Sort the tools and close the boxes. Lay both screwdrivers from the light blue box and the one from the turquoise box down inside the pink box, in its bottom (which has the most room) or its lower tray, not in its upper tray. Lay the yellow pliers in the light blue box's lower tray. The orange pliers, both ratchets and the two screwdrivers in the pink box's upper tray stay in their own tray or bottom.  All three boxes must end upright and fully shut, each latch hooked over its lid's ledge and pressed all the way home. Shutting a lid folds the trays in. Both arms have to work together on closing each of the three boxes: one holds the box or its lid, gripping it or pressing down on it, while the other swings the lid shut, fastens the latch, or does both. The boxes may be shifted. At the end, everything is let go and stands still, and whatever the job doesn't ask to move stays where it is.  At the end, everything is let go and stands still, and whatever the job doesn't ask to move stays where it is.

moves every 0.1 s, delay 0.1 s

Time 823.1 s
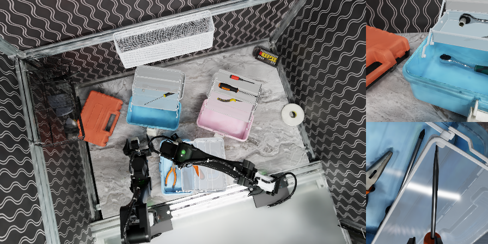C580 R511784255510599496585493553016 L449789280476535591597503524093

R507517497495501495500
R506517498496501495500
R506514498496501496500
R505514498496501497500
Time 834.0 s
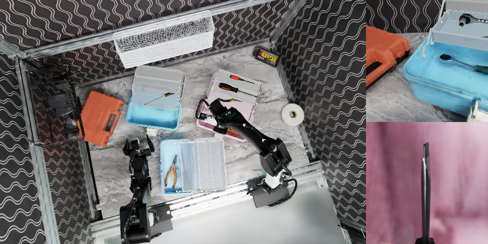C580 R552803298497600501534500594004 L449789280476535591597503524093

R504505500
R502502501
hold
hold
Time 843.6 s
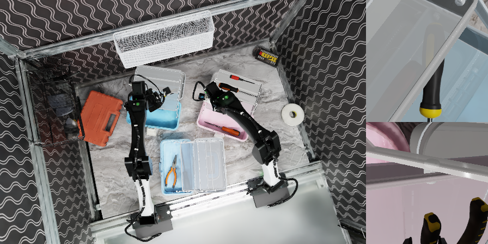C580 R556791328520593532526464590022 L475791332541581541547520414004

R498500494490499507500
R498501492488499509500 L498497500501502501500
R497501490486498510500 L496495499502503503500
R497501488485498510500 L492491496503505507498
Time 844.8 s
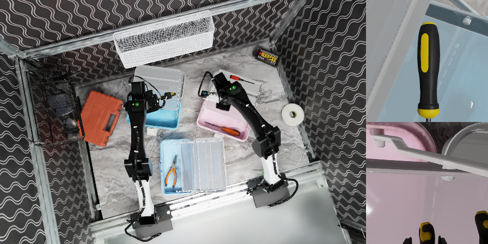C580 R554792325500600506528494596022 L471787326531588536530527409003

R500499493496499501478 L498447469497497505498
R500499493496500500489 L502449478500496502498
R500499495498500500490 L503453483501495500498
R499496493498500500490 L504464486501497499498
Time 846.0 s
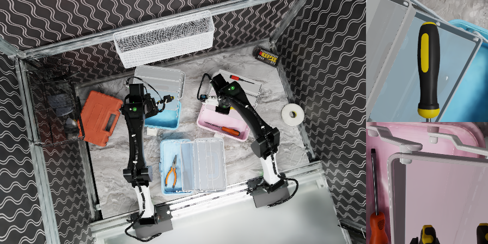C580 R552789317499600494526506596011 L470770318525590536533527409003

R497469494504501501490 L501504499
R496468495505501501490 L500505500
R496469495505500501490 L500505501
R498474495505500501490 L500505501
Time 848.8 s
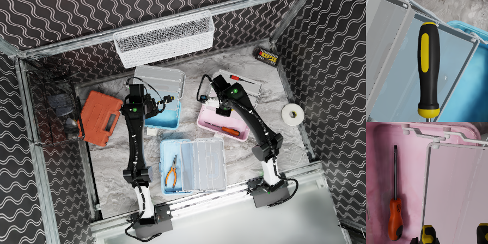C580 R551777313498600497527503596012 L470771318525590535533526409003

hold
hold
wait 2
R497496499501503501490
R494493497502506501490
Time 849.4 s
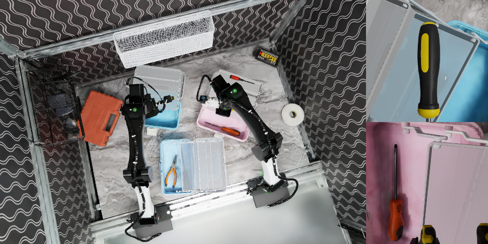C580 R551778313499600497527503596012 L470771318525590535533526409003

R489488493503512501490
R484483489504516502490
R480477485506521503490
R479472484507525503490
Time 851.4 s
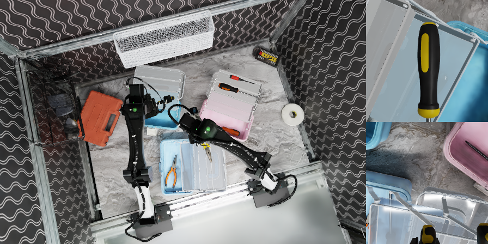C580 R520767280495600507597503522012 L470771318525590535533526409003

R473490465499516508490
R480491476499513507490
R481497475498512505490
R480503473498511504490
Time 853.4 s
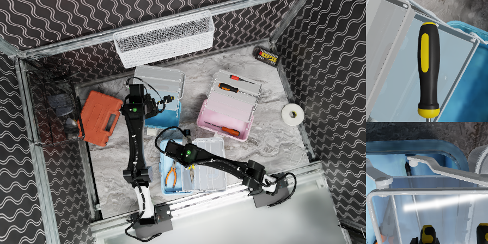C580 R508791259496600504600504500012 L470771318525590535533526409003

R501495502
R502498501501501501490
R502500501
R502500501
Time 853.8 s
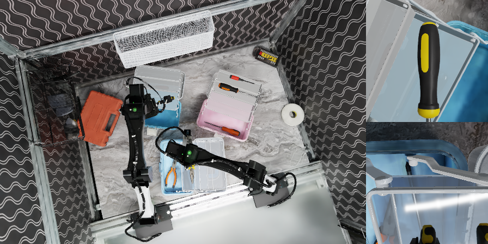C580 R508790259495600504600505499011 L470771318525590535533526409003

R502500502
R502500501
R502499501
R502499501
R502499502
R502499501
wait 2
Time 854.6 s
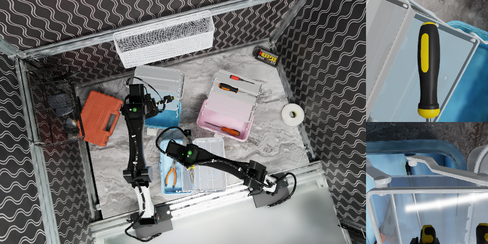C580 R508790259494600504600506499011 L471771318525590535533526409003

hold
hold
R501500501501500500518
R501500501501500500518
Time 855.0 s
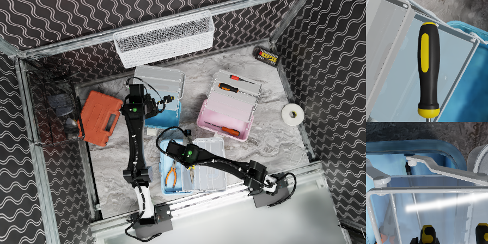C580 R508790259494600504600506499012 L471771318525590535533526409003

R501499501501500500515
R497495502
R497495502
R497495502
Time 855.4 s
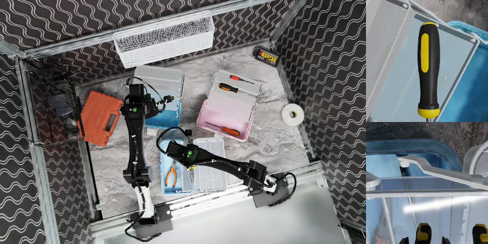C580 R510792259496600504600504499027 L471771318525590535533526409003

R499488502
R500480501
R500467500
R500458498
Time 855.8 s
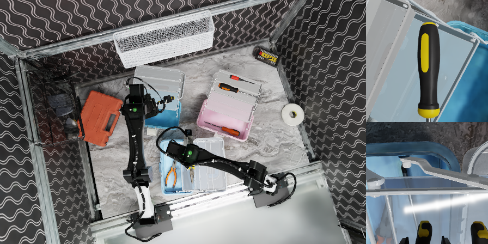C580 R509788260495600505600505499027 L471771318525590535533526409003

R499455502500496506500
R500459506499492510500
R506462512499487514473
R507461518499483517473
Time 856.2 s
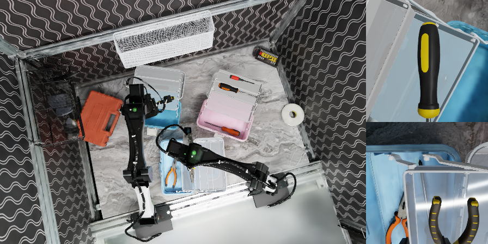C580 R508777261488599507599512502020 L471771318525590535533526409003

R515466522500480517489
R519473522501477516500
R514484514501479512500
R516489512502477511500
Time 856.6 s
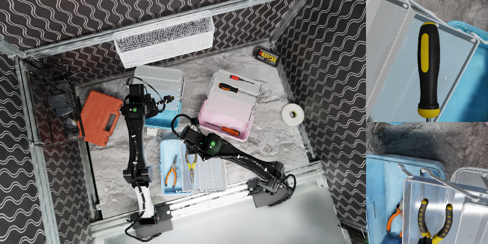C580 R516767270475597505596524515000 L471771318525590535533526409003

R520492512503476510500
R521494509503477510500
R525492512505477511500 L506499501501502500498
R526493511506476512500 L512497502502504499498
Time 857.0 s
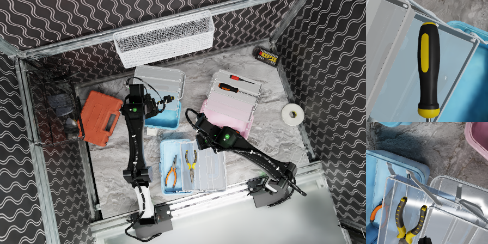C580 R526765275470595502591528531000 L471771318525590535533526409003

R520495507506478511500 L513496503503504499498
R523496506507477512500 L525494505505508499498
R524496505509475513500 L536491508508512498498
R519497502507478512500 L534491508508511498498
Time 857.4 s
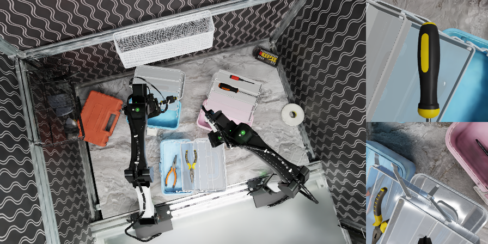C580 R537765278464593501583532547000 L475771318527590535529527408003

R516496502508479512500 L539491509509512498498
R512497500509479512500 L540492509510513498498
R516500498509479512500 L544492510510514498498
R519501498510480512500 L547494509511514498498
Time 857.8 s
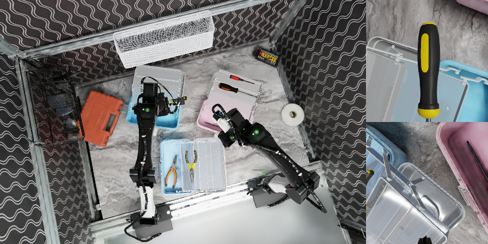C580 R547766279458591501572533561000 L487770320532587538518534408003

R518502497511480512500 L549496509511515498498
R517503495511479512500 L550498509511515498498
R507501496508483510500 L533498507508510498498
R506506493507482510500 L532501507508510498498
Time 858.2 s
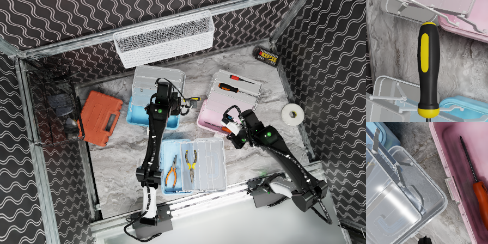C580 R558768279452588503560530574000 L503768322538583541503543410003

R508513489507481510500 L536504506508510498498
R516521484506480510500 L542506506508512499498
R509513488506484509500 L534505504506510499498
R503513485505483511500 L537504504507510499498
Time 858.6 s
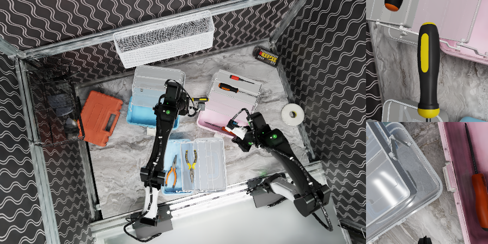C580 R564774275450587500551529581000 L512768323542580542496548413003

R499517481504482513500 L538507505508510498498
R503526475501481513500 L542509505509511498498
R500518481501485512500 L532512505506509499498
R496514481502485514500 L537511501506510499498
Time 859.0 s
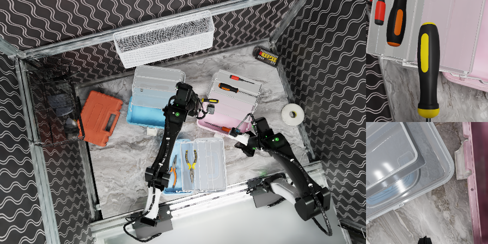C580 R568782269447585493538531587000 L523767323547577544487555417003

R494513478503484517500 L539512501507510499498
R496518471502483518500 L545511501508511498498
R494511478501487515500 L533512502506508498498
R492508481503487517500 L536516500506509499498
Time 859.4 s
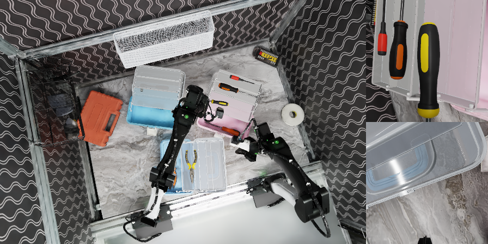C580 R571790262442580487525533591000 L534767321552573544479561423003

R491508482506487519500 L537517499506509499498
R494513476506486520500 L543518498507510499498
R493507482504489517500 L532518499505507500498
R491503487507489518500 L535520497505508500498
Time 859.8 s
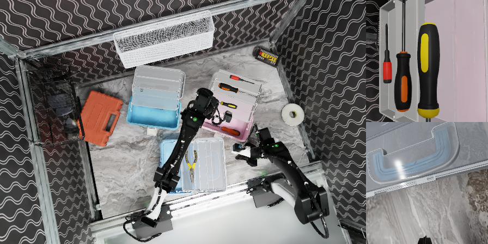C580 R572796255436575482512533594000 L546768320556570544473566430003

R489503489510489520500 L536521498506507500498
R491505486509489519500 L533521500507506500498
R489503488512488520500 L528526502506505501498
R487500492516488522500 L526528502506504501498
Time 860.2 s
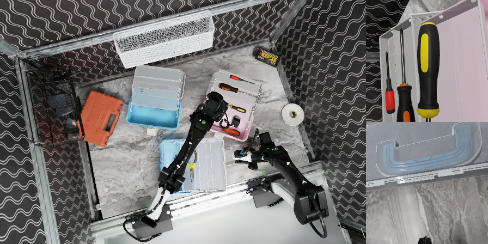C580 R572800251431570481500527596000 L556770317561567543468570436003

R486498494519487524500 L518532507505502501498
R486496496520487524500 L510536510503500501498
R487493500516490520500 L504530511
R488492500515491518500 L503529510
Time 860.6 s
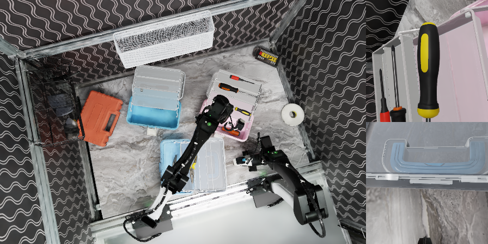C580 R570803249423562483487510599000 L562775317562566542465572440003

R489492499513492516500 L502526509
R490493498511493515500 L503526508
R491493498509494514500 L502526506
R492492498509494513500 L502526505
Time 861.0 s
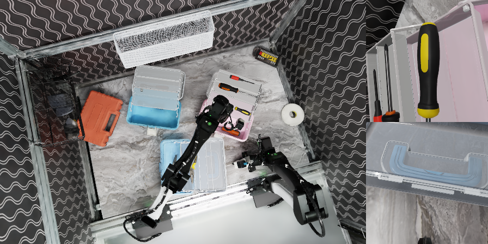C580 R568803250419557486479494598000 L563779318562565543465572440003

R492493498509493513500 L501525505
R492493497510493513500 L502525505
R492493496508494512500 L501523505
R493493496508494512500 L501522504
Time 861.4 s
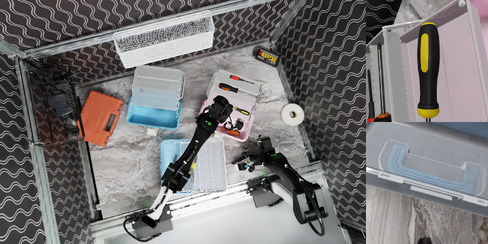C580 R568803250417554488475484595000 L563781318562565543465573441003

R492492497509493512500 L501519503
R493492497508494512500 L501518503
R493493496506494511500 L501518503
R494493495503496509500 L500517503
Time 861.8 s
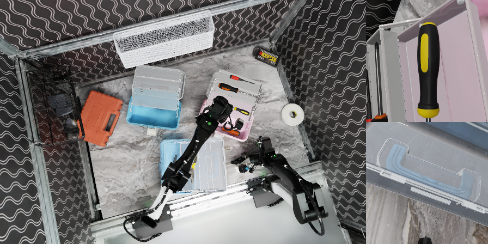C580 R567803251415552489472473592000 L563782319562565544466573441003

R495493495501497508500 L500516502
R495493494499497508500 L500511501
R496493493498497507500 L500503501
R496493493498497507500 L501498501
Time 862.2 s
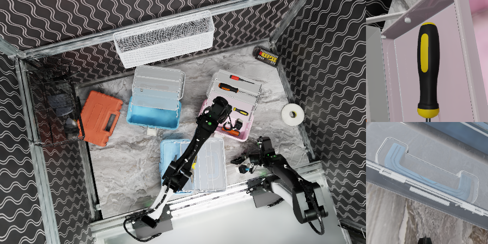C580 R566803252414550490471469590000 L563787319561566544465572440003

R496494494497498506500
R497496495497499505500
R498497496498500503500
R499498498
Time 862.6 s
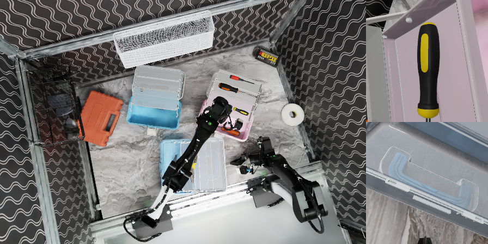C580 R565802250412546487471469590000 L563787319561566544465572440003

hold
hold
hold
hold
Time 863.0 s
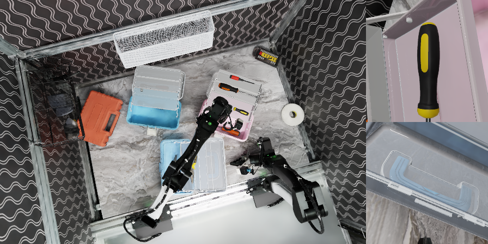C580 R565801250412545487471469590000 L563787319561566544465572440003

hold
hold
hold
hold
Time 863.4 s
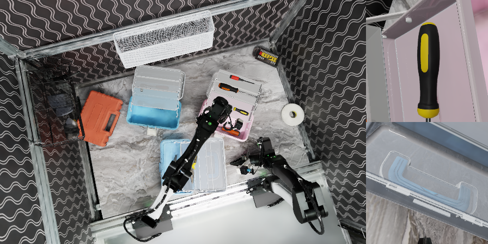C580 R565801250412545487471469591000 L563787319561566544465572440003

L500498500500501500520
L500499500500501500520
L500499499500501500515
L499502498
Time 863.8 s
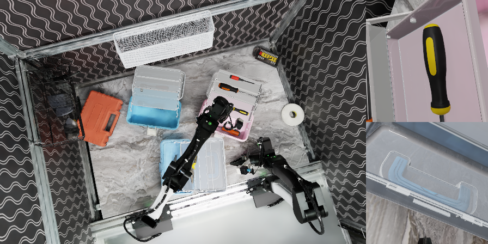C580 R565801250412545487471469591000 L564786320561565545466573441021

L499503498
L499503498
L497495497
L495487496500500500500
L488477491
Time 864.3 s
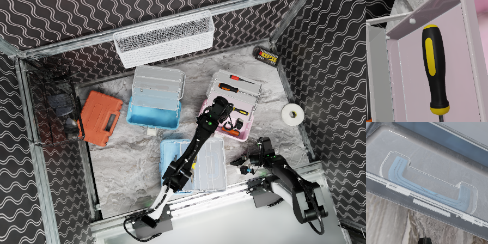C580 R565801250412545487471469591000 L563787319561566544465572440021

L483466486
L475456485498497497500
L471446489497493494500
L465451491493488492494
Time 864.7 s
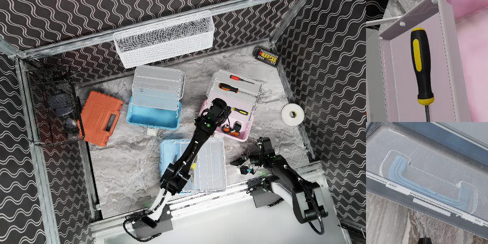C580 R565801250412545488471469591000 L560783315560568542465570437021

L461462490488484492494
L461475486483482492495
L462481484481481492500
L462484480480480492500
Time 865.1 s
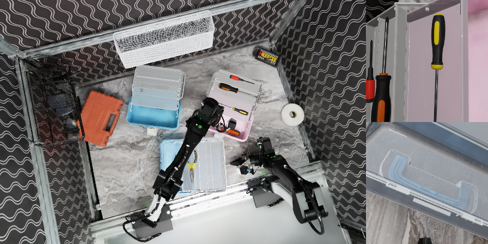C580 R565801250412545488471469591000 L549775313558569543479564426016

L462484479480480492500
L463484478481480492500
L463484477482480492500
L464486475482479492500
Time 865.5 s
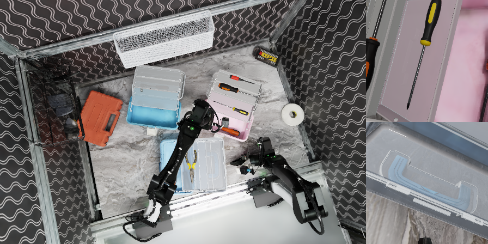C580 R565801250412545488471469591000 L539774307554574540498548413016

L465487474481479492500
L466488474482479492500
L466489473482479492500
L467491471482478493500
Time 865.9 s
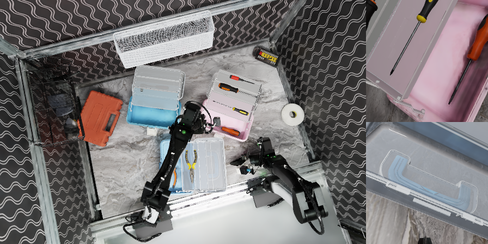C580 R565801250412545488471469591000 L529773300551578536518531407016

L468490470482478493500
L469491469482478493500
L469492468482478494500
L469494467482478494500
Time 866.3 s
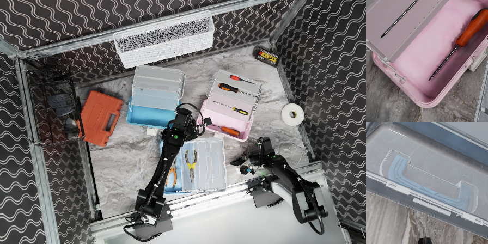C580 R565801250412545488471469591000 L519773291548582531541510410016

L471495466482478494500
L472496465482478494500
L473496465483477494500
L474497464483477495500
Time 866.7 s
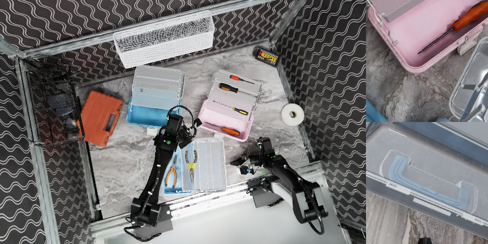C580 R565801250412545488471469591000 L511774282545585526560493420016

L474497463483477495500
L475498463482477495500
L476500462482477495500
L477502460482477496500
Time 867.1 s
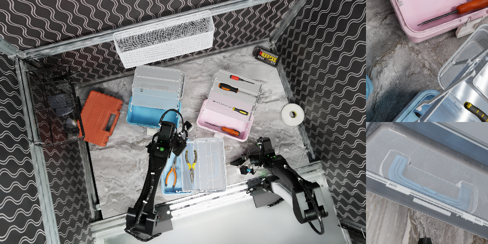C580 R565801250412545488471469591000 L504774274544587522573480435016

L479503459482477496500
L480503459482477497500
L481503459482477497500
L482505459482477497500
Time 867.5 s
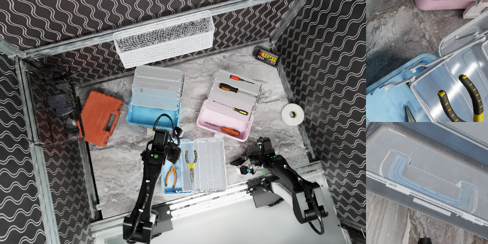C580 R565801250412545488471469591000 L498776262542589516585467459016

L483506459482478497500
L487504468486484498500
L489504471488486499500
L491504474489487499500
